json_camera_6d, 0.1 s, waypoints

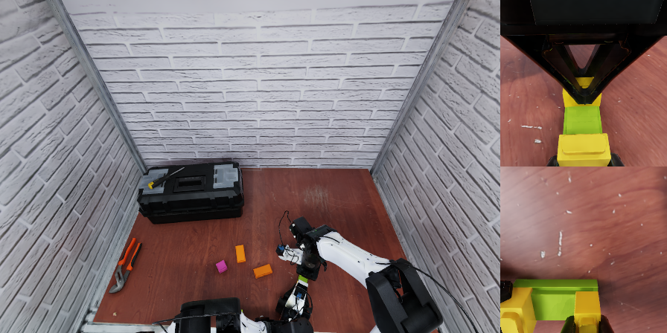R 200 370 821, 3 69 72, 43 -66 61, 14. L 169 426 797, 43 -38 81, 89 32 -32, 30. Camera 891, -3 -69 -72
{"right": {"position": [0.200, 0.370, 0.821], "rotation": [-0.900, -0.294, 0.321, 0.434, -0.661, 0.612], "gripper": 0.014}, "left": {"position": [0.169, 0.426, 0.797], "rotation": [0.135, -0.866, -0.481, 0.890, 0.319, -0.325], "gripper": 0.030}}

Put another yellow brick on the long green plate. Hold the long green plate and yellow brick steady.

{"right": {"position": [0.203, 0.379, 0.823], "rotation": [-0.899, -0.287, 0.331, 0.437, -0.656, 0.616], "gripper": 0.000}, "left": {"position": [0.169, 0.426, 0.796], "rotation": [0.145, -0.862, -0.485, 0.885, 0.333, -0.326], "gripper": 0.000}}
